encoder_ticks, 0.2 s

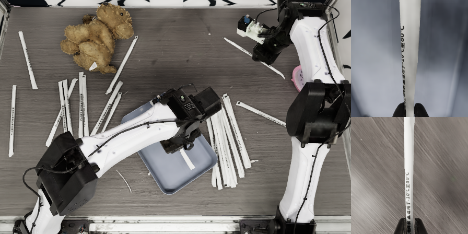R joints -1 142 131 -71 -13 -54, 515 -285 65, 14 22 -97, 80 -60 -2, 7. L joints -53 126 105 -68 0 -84, 241 -35 62, -3 3 -100, 50 -87 -4, 7. Camera 52 -29 843, 32 0 -95, 0 -100 0
2033,3660,3536,1242,1896,1435,7,1441,3486,3241,1270,2045,1094,7

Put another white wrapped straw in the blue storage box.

2033,3660,3536,1242,1896,1435,6,1434,3506,3194,1355,2045,1044,6
